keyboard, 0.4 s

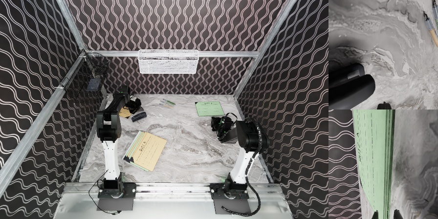R 371 844 587, -6 43 90, 3 90 -43, 16. L -159 789 633, 54 80 26, 73 -60 32, 0. Camera 879, 0 78 63, 100 0 0

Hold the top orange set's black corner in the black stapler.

R> a75 r16 s71 i2 q16 z21
